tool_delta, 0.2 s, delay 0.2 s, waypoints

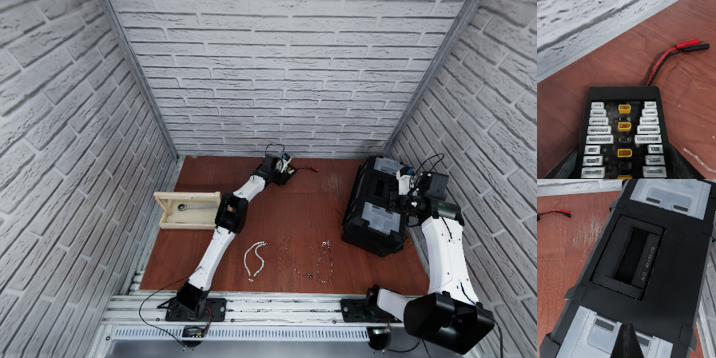R 451 644 429, 6 75 65, 100 0 -9, 0. L 98 876 748, 56 58 59, 72 1 -69, 68. Camera 891, 1 78 63, 100 -1 0

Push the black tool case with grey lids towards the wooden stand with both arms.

R500501500499500500500 L480500507500496498459
